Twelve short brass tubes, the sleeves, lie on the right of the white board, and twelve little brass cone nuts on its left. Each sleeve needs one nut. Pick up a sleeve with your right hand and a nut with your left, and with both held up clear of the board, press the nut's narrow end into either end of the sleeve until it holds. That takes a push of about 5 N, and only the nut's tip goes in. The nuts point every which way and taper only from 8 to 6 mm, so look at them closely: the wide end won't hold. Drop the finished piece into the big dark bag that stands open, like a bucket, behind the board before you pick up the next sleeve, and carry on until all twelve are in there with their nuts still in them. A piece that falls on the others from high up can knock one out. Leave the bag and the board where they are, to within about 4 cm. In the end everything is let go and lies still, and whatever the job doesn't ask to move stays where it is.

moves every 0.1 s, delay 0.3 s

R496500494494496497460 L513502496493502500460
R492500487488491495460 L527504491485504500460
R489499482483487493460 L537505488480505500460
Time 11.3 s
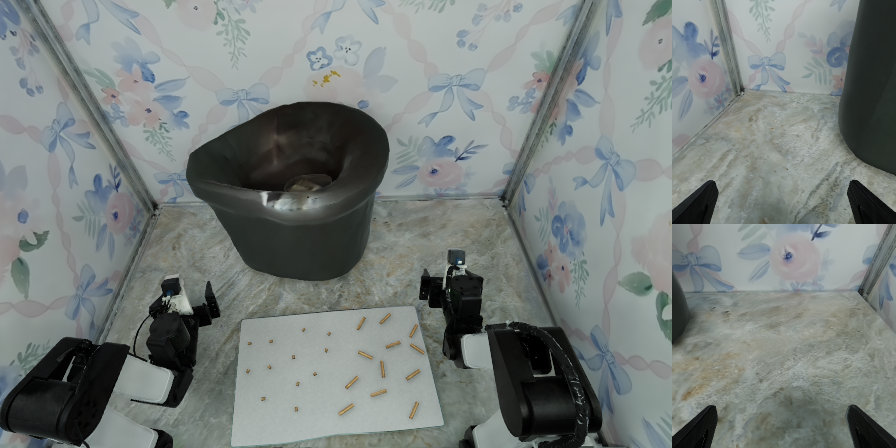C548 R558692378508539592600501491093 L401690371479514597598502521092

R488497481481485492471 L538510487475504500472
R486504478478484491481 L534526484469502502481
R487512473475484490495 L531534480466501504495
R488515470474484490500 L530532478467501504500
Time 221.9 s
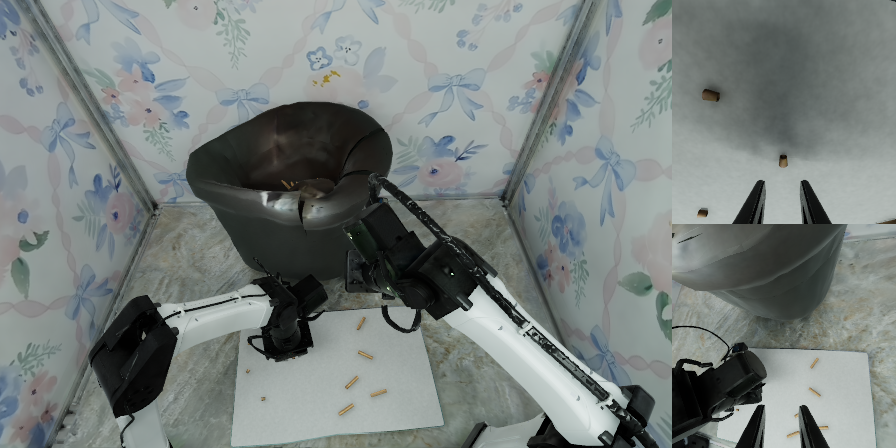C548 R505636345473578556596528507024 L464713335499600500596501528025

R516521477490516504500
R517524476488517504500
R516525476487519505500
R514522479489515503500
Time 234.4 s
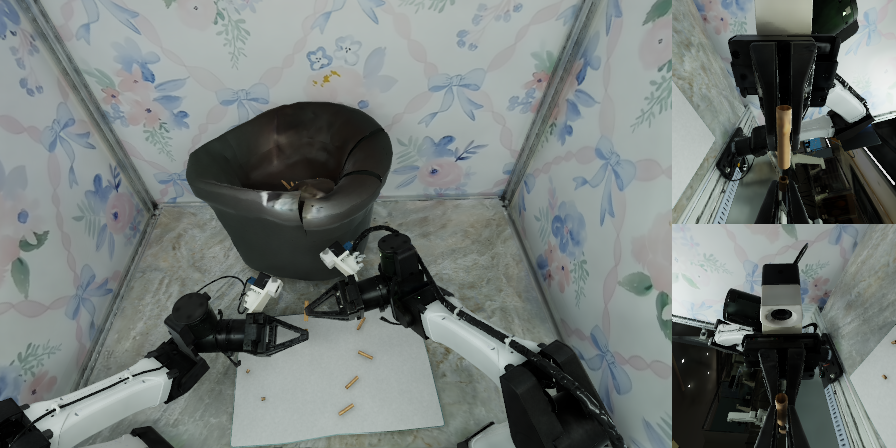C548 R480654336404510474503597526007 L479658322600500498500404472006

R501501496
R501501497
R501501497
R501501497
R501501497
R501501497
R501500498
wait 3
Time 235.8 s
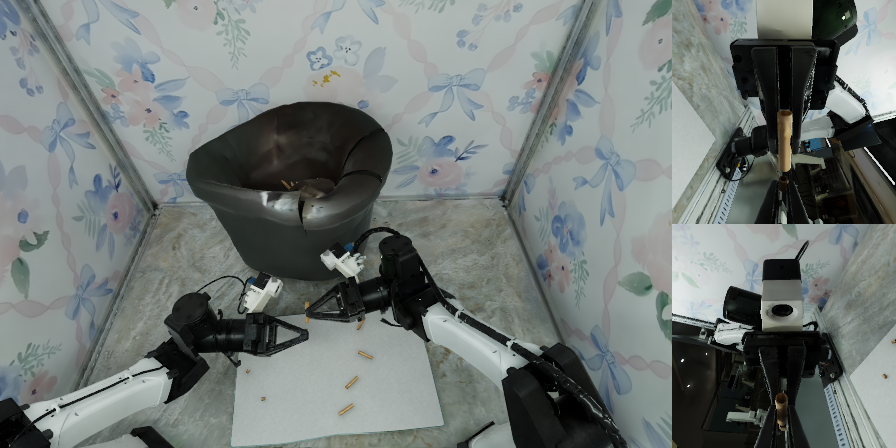C548 R480654335404510474503597526007 L479658322600500498500404471006

R499502494
R499500497
hold
hold
hold
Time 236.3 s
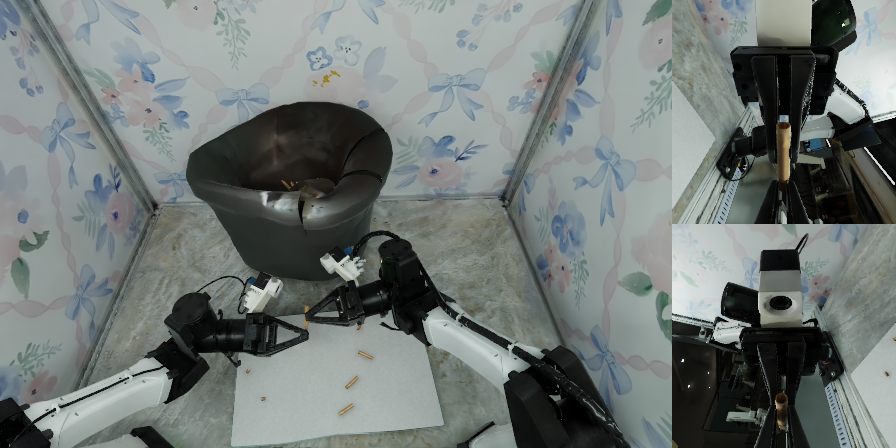C548 R480655334404510474503597526007 L479658322600501498500404472006

R500502488497495501494 L498494512502493499500
R501503477494489501494 L497489524504487497500
R502504466491484501494 L494483535505481496500
R503504457488479501494 L492477545507475494500
R504504459489479500494 L492477543507476494500
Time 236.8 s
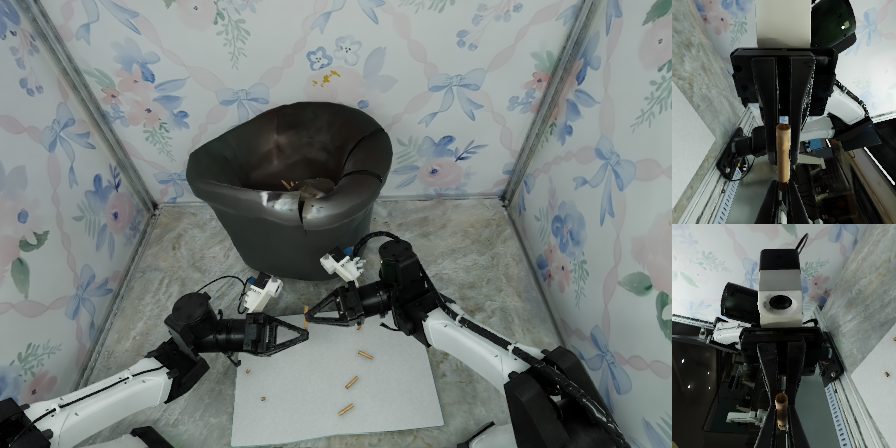C548 R480655334404509475503597525007 L479658323600501498500404472006

R504503460489480500494 L492477543507477494500
R504503460489480500494 L492477543507477494500
R503502469492484500494 L494482533506482495500
R502502475494488500494 L496486526504486496500
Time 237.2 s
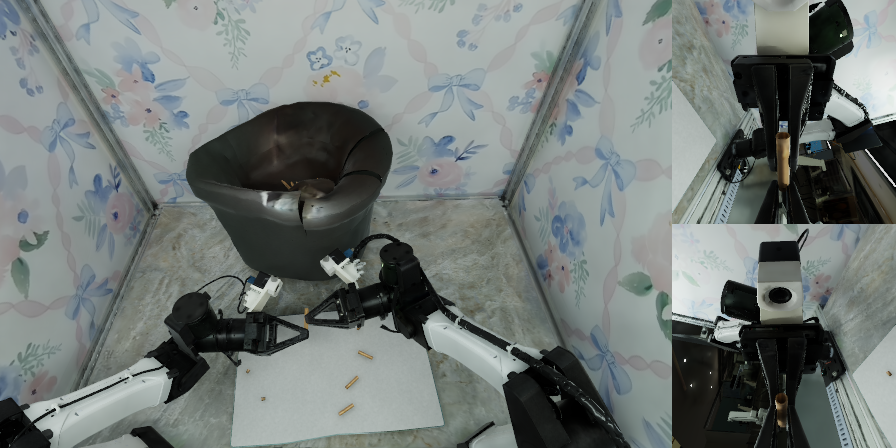C548 R480655333404509474502597525007 L479658323600501499500404472006

R501502480495490500494 L498489521503490497500
R501501484496492500494 L498491517503492498500
R501501487497494500494 L498492513502494498500
R500500490498495500494 L499494510502495499500
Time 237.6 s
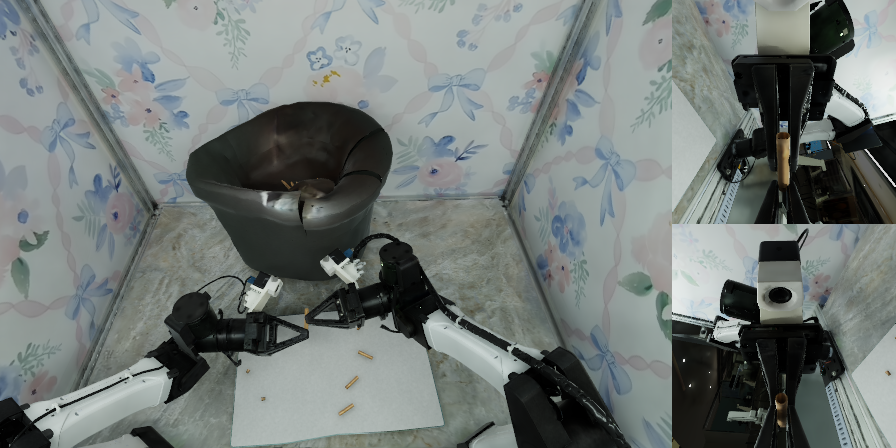C548 R480655333404509474503597525007 L479658323600501499500404472006

R500500493499497500494 L499495508501497499500
R500500495 L499497505501498499500
R500500498500499500494 L500498502500499500500
R500499500501500500494 L500499500500500500500
R499499502 L500500499500501500500
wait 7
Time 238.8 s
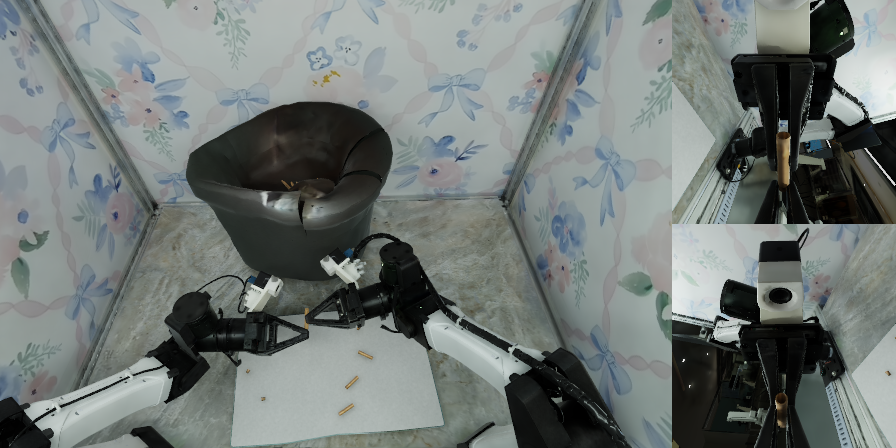C548 R480655333404509474502597526007 L479658323600501498500404472006

hold
hold
hold
hold
